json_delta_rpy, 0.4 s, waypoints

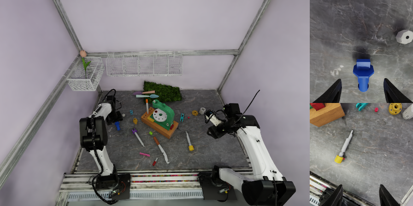R 222 -284 200, 30 18 -94, 50 -87 -1, 53. L 382 345 58, 12 6 -99, 38 -93 -1, 62. Camera -113 59 888, 63 -1 -78, -2 -100 0

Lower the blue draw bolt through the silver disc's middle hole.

{"right": {"position": {"x": 0.1, "y": -0.1, "z": 0.0}, "rotation": {"roll": -0.1, "pitch": 0.0, "yaw": 0.0}, "grip": 0.57}, "left": {"position": {"x": 8.9, "y": -0.2, "z": -23.4}, "rotation": {"roll": -0.2, "pitch": -1.0, "yaw": 0.5}, "grip": 0.69}}
